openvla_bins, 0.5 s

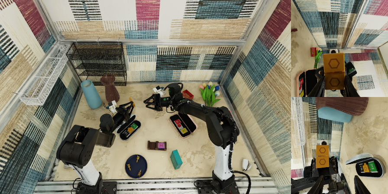R 8 42 875, -96 12 25, 27 53 80, 50. L -80 47 845, 62 -66 42, -8 -58 -81, 31. Camera 875, -1 -63 -77

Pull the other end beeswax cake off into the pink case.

132 109 135 117 112 136 138 146 127 128 130 136 137 0
